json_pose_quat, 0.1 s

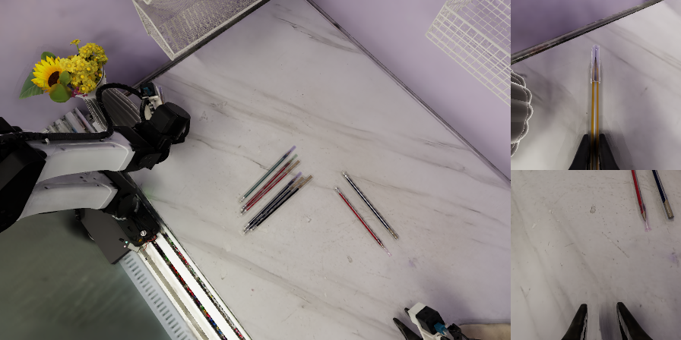R 317 -276 38, 6 71 -70, 100 -9 -1, 28. L 194 428 14, 32 62 -72, 88 -47 -1, 5. Camera 139 -3 779, 19 23 -96, 77 -64 0
{"right": {"position": [0.317, -0.276, 0.038], "rotation": [0.265, -0.681, -0.621, -0.282], "gripper": 0.028}, "left": {"position": [0.194, 0.428, 0.014], "rotation": [0.199, -0.796, -0.474, -0.320], "gripper": 0.005}}

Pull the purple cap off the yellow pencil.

{"right": {"rotation": [0.265, -0.682, -0.621, -0.282], "gripper": 0.027}, "left": {"position": [0.196, 0.427, 0.014], "rotation": [0.198, -0.796, -0.474, -0.320], "gripper": 0.000}}
